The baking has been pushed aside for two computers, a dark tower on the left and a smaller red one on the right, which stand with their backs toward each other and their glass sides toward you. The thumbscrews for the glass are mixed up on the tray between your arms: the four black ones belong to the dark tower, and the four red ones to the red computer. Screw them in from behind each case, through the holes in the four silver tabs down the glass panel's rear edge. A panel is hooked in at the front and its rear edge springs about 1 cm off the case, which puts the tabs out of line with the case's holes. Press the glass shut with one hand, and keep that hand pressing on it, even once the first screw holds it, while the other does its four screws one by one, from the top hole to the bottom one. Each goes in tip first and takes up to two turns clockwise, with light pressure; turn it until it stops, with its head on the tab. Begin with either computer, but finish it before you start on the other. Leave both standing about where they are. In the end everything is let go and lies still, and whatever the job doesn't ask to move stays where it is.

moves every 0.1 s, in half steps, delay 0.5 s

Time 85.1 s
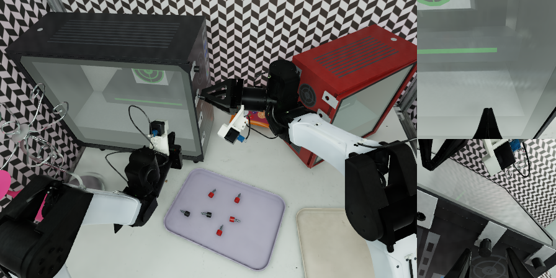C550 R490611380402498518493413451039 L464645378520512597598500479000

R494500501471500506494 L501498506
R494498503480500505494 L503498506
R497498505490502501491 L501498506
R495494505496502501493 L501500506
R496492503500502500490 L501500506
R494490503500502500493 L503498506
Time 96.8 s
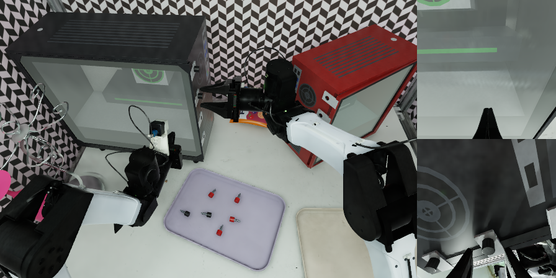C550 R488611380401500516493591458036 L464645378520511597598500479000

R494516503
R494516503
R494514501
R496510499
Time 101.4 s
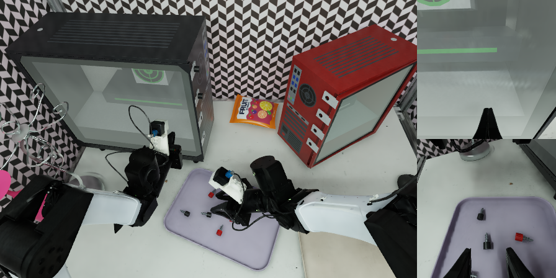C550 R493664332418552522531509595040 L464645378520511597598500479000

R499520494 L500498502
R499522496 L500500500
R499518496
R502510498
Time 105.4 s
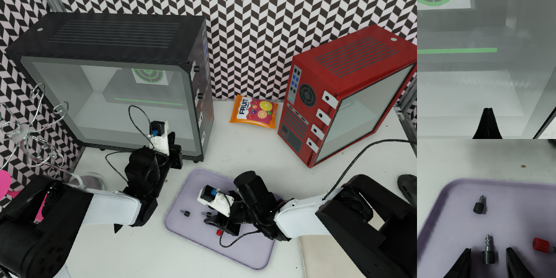C550 R487679331422558523528500596040 L464645378520511597598500479000

hold
R500500500500500500504
hold
hold
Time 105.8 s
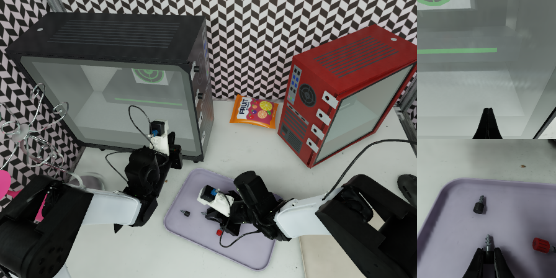C550 R487679331422558523528500596013 L464645378520511597598500479000

hold
R504480499 L501500504
R506460499 L501500506
R512438502516496502500 L501500506
R516416510531492504500 L501498506
R518404528545490506500 L501498506
R520406542553490507500 L501500506
R524416555557492504500 L501500506
R526420559559492504500 L501498506
R523416563561492504500 L501498506
R521410566565492503500 L501500506
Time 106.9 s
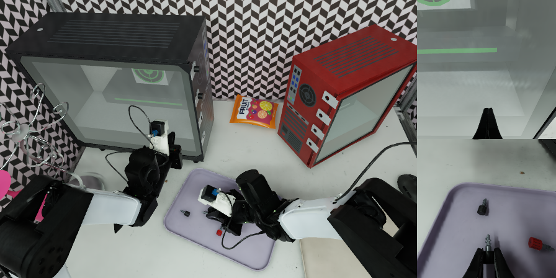C550 R488674330421557524526495596013 L464645378520511597598500479000

R520406570567494503500 L501500506
R518400572567494501500 L501500506
R517396574569496500500 L501500506
R515392579571498500500 L501498506
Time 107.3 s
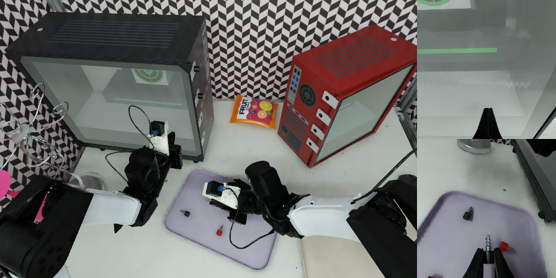C550 R491666337420550533522474594013 L464645378520511597598500479000

R517394578570500498500 L501500506
R519400578568500496500 L501500506
R519406580568502492500 L501500506
R521412580565504491500 L501500506
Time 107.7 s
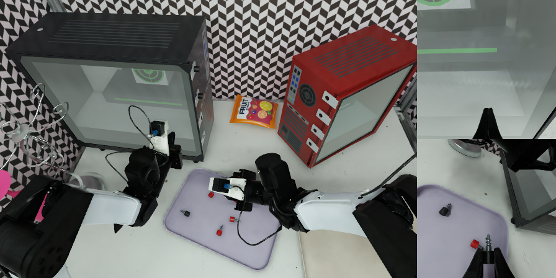C550 R495661345420542542519451585013 L464645378520511597598500479000

R519422578563506487500 L501500506
R519430576561508485500 L501500506
R517430578561510485500 L501500506
R517428578559512486500 L501498506
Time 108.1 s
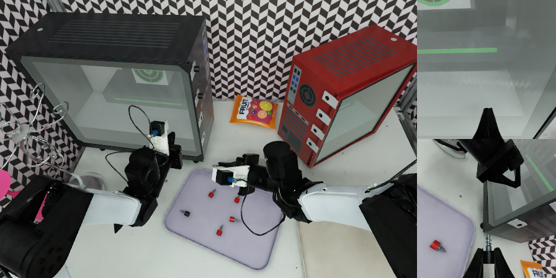C550 R497651355420530551516429568013 L464645378520511597598500479000

R514440559545510490500 L501498506
R501444550543510490500 L501500506
R492450546541510488500 L501500506
R487452548539512488500 L501500506
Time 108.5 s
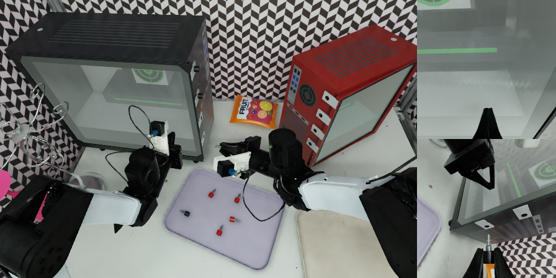C550 R499642365421520558512412547013 L464645378520511597598500479000

R491458536531510492500 L501498506
R485462524531510492500 L501500506
R484466518531510492500 L501500506
R482468519531510492500 L501500506
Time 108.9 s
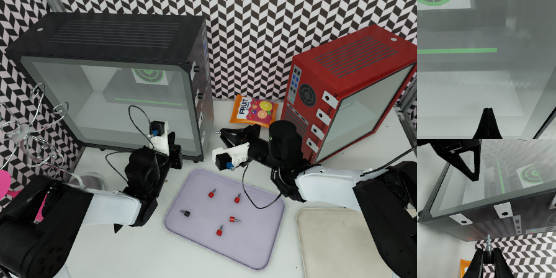C550 R500638372424513564508404528013 L464645378520511597598500479000

R484466516531510494500 L501500506
R492462517528508496500 L501500506
R492460517522508499500 L501500504
R490460518516506502500 L500500502
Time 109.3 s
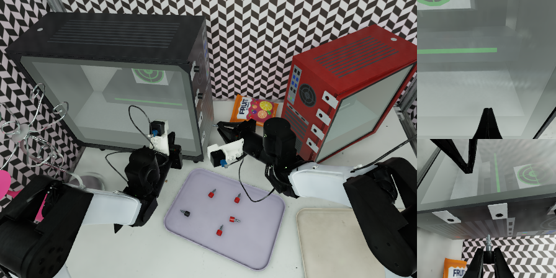C550 R498636376427509568503401516013 L464645378520511597598500479000

R486460516514504502500 L500500500
R490466514512504502500
R496470513510504503500
R500472512508504503500
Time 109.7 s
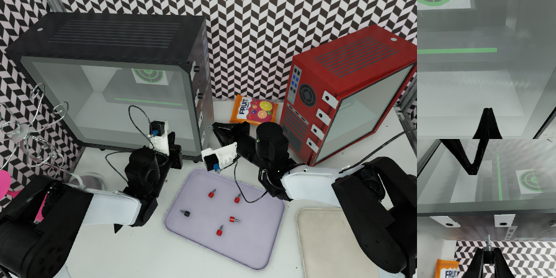C550 R495637377429506570498400507013 L464645378520511597598500479000

R502472512508504503500
R499470510508502503500
R499470510508502503500
R501474510508502503500
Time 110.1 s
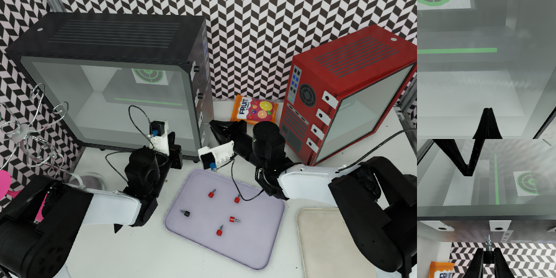C550 R493636378430505571498400505013 L464645378520511597598500479000

R501482506506502501500
R503492504
hold
hold
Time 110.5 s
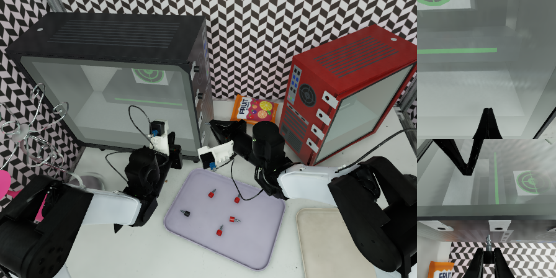C550 R493635378430504571498400504013 L464645378520511597598500479000

hold
R498498502
R496498503
R494500503
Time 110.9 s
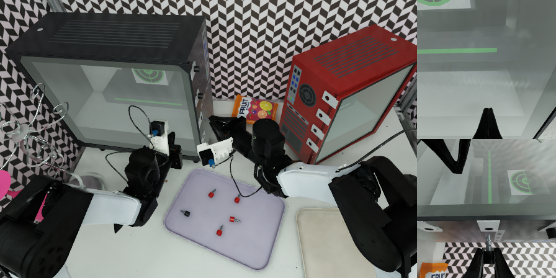C550 R493632379430501572499400501013 L464645378520511597598500479000

R494504501
R492508501
R492508499
R492506499
R492506497
R494508497
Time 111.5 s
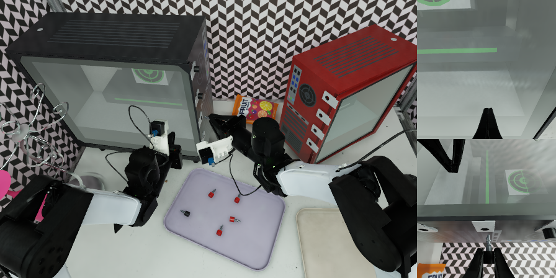C550 R493631380431500572500400500013 L464645378520511597598500479000

R494510497
R494510497
R495510497
R495508497
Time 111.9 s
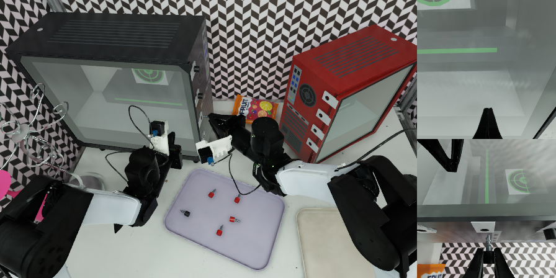C550 R492631380431500572500400499013 L464645378520511597598500479000

R500506498
R500506500
R500506500
hold
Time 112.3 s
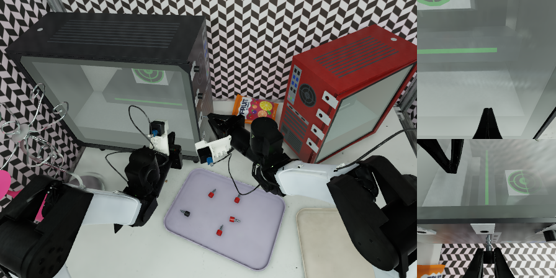C550 R492631380431500572500400499013 L464645378520511597598500479000

hold
hold
hold
L501500504
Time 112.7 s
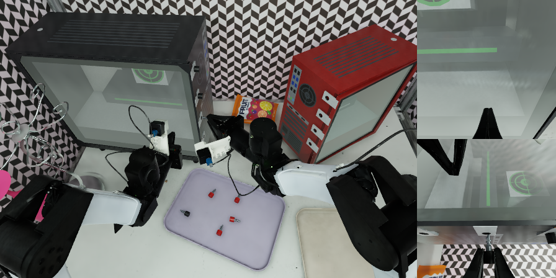C550 R491632380431501572499400500013 L464645378520511597598500479000

R498500500 L501500506
R496500501 L501500506
R494498501 L501500506
R494498501 L501500506
R494496501 L501498506
R496496503 L501500506
R496494503 L501500506
R494494503 L501500506
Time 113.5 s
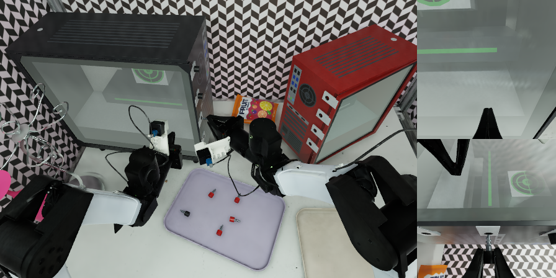C550 R491632380431501572499400501013 L464645378520511597598500479000

R494494503 L501498506
R494494501 L500500502
R494496501 L500500500
R496496501
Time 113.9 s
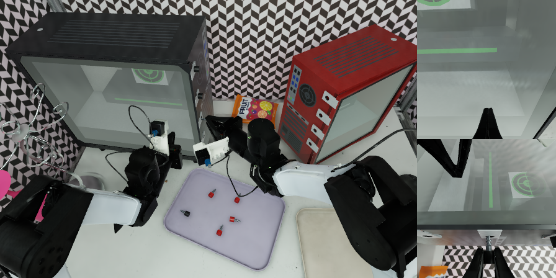C550 R490633380431502572499400501013 L464645378520511597598500479000

R496496501
R496498501
R496498501
hold
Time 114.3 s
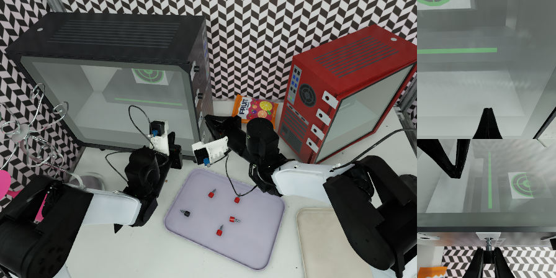C550 R490632380431501572499400501013 L464645378520511597598500479000

hold
hold
hold
R496498499
R492498497
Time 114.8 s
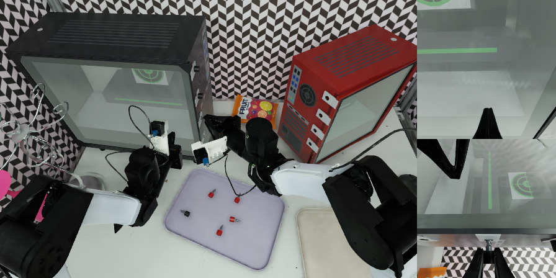C550 R489632380431501572499400501013 L464645378520511597598500479000

R488500498
R484498500
R486498500
R490498497
R495498497
R495498497
R495498497
R495498497
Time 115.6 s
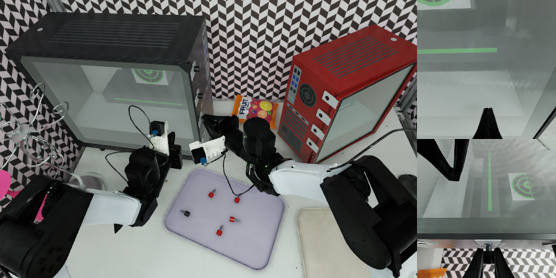C550 R488632381431501572499400501013 L464645378520511597598500479000

R495498497
R495498497
R495498497
R495498497
R495498497
R498498498
R498498498
L501500504
R500498500 L501500506
R502498500500500500516 L501500506
R502498500500500500516 L501500506
R502498500500500502510 L501500506
R502494502 L501500506
R511494507 L501500506
R511494507 L501500506
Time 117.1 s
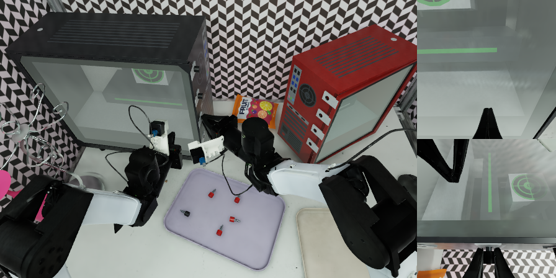C550 R488632381431502573499400501015 L464645378520511597598500479000

R519494503502502502528 L501500506
R527494502502502502528 L501500506
R527494502502500502515 L501500506
R531494502512488496500 L501500506
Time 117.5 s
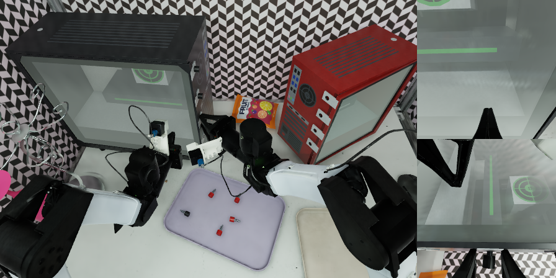C550 R486633380431502572498400501028 L464645378520511597598500479000

R533494503519474493500 L501500504
R529494502527462490500 L501500506
R527500504531458488500 L501500506
R519504505532454485500 L501500506
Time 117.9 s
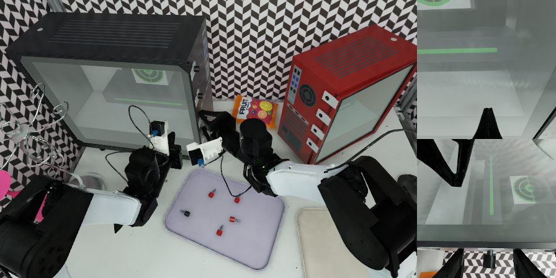C550 R486633380431502572498400501056 L464645378520511597598500479000

R510502501532452483500 L501500504
R508498499534450483500 L501500506
R510502497532452483500 L501500506
R514514498530452482500 L501500504
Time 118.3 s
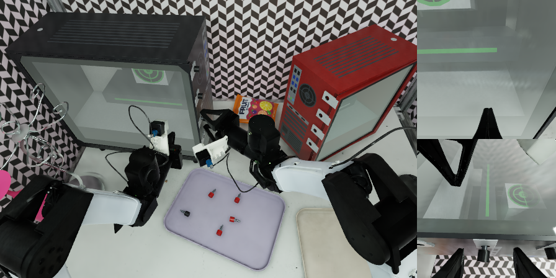C550 R488631380422499563496400493056 L464645378520511597598500479000

R516526498525452480500 L501500506
R518530499525468480483 L500500502
R516530498526482482483 L500500500
R518530499516492488490
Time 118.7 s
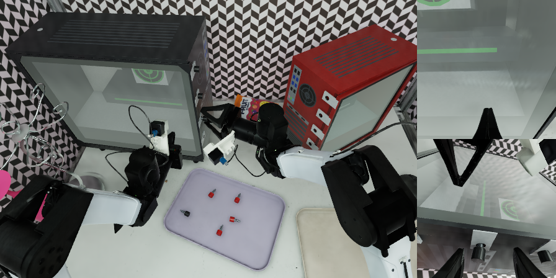C550 R488629381410494542495403475056 L464645378520511597598500479000

R519526503509498491500
R519522507503500494500
R519520509
R520520511
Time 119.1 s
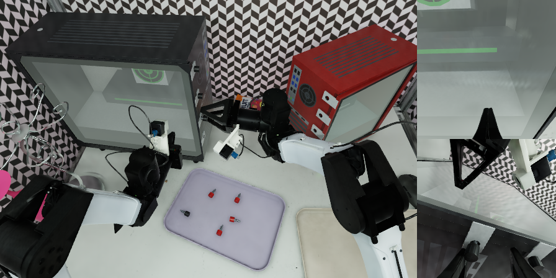C550 R488628381403495522495410457044 L464645378520511597598500479000

R520518513495504497500
R518516510
R514514510
R511512509
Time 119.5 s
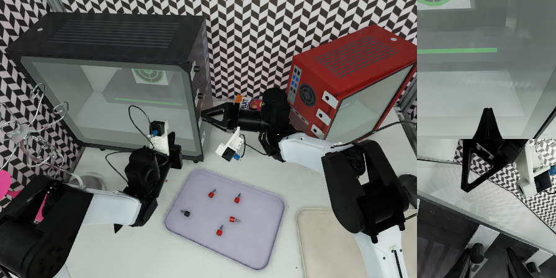C550 R487629380402497518494413450039 L464645378520511597598500479000

R506510503
R502508500
R500504498
hold
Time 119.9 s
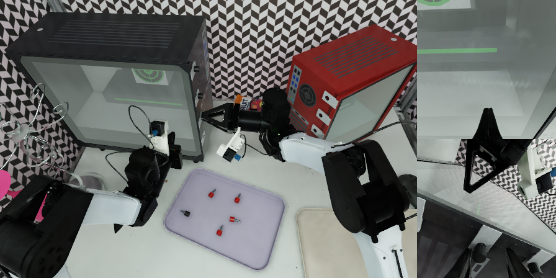C550 R488630380402498518493413450039 L464645378520511597598500479000

R500504498
R500504498
hold
hold
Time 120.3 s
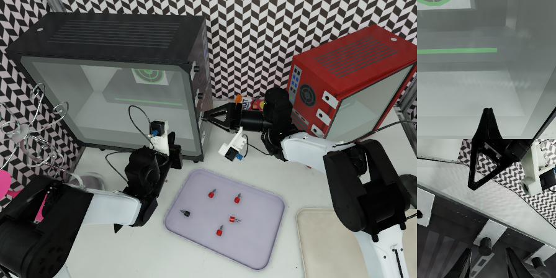C550 R489631381402498519492413451039 L464645378520511597598500479000

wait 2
R498498500 L501500504
R494498501 L503500506
R494498501500500502494 L503498506
R494498501500500502494 L503498506
R494498503500500502491 L503498506
R494496501500500502493 L501498506
R494494501500500502490 L503498506
R494490501502500502494 L503500506
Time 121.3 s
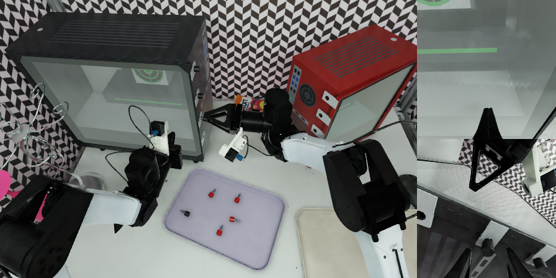C550 R490632381402499519492413452037 L464645378520511597598500479000

R492490501502500502485 L501498506
R492490501502500502488 L503498506
R490494503500500500494 L501498506
R490496503 L503498506
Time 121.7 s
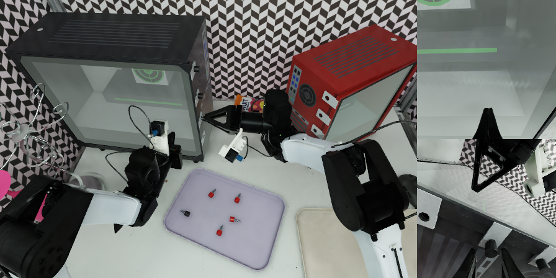C550 R489633381402499519492413452025 L464645378520511597598500479000

R488494504 L503498506
R488494504 L501498506
R488494504455500508505 L503498506
R488494504410500519500 L501498506
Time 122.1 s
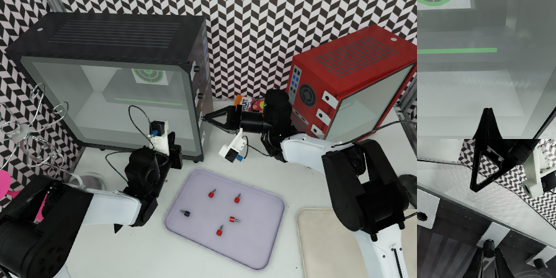C550 R489632381402498519492413451013 L464645378520511597598500479000

R488494504372498526500 L503498506
R488494504353498529500 L503498506
R490494503345498532500 L503500506
R490492503341498533500 L501498506
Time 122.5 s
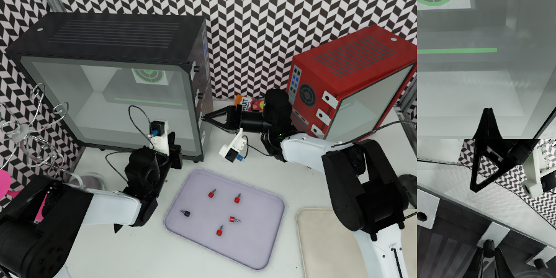C550 R489632381402499518493412453013 L464645378520511597598500479000

R492492503339498533500 L501498506
R492490503337498533500 L503498506
R493490505337500533500 L503498506
R493490505337500533500 L503498506
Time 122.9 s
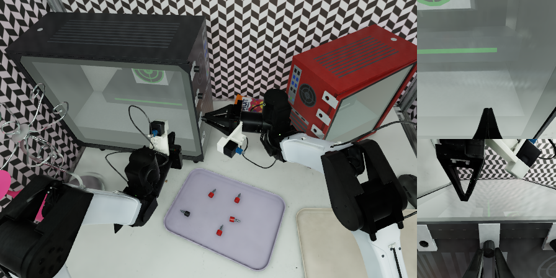C550 R489633381402498519503400508013 L464645378520511597598500479000

R493490505337500533500 L501498506
R493490507337500533500 L503498506
R493490507337500533500 L501498506
R493490509337502531500 L503498506
